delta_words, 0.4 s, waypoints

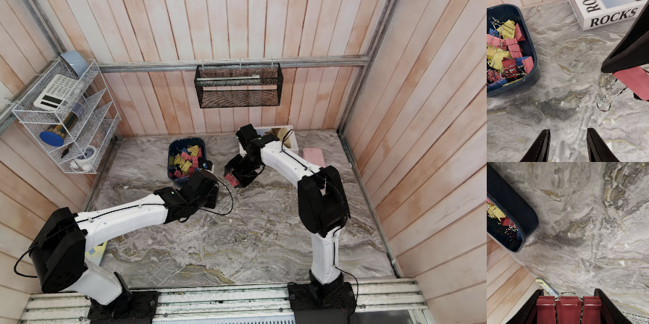R -55 718 506, -54 84 6, 66 46 -58, 49. L -135 717 462, 15 70 70, 97 3 -23, 34. Camera 857, -1 77 64, 100 2 0

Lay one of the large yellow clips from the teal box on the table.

R right 148 down 53 near 11 tipnear 7 cw 14 tipright 21 close 7 L left 77 down 25 away 80 tipnear 17 ccw 24 tipleft 3 close 1
